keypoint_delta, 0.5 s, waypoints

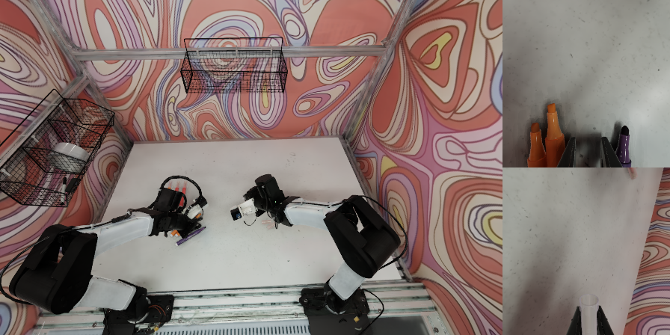R -24 718 432, -56 63 54, -33 -76 56, 13. L -219 777 351, 37 87 32, 67 -1 -74, 18. Camera 792, -1 78 63, 100 1 0

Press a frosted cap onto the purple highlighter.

R498497502495485512504505497 L487502486503502495497502502
